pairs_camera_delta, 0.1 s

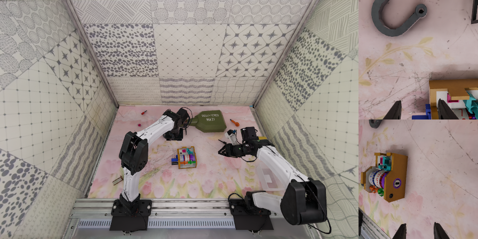R 244 188 824, -60 29 74, 80 24 55, 31. L -32 122 897, -3 51 86, 100 2 3, 42. Camera 882, 0 -63 -77

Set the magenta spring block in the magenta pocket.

R: rotation rx=+0.1 ry=-0.1 rz=+0.0 grip=-1 | L: position x=-33 y=-26 z=+16 rotation rx=+2.3 ry=+1.1 rz=+2.0 grip=-1
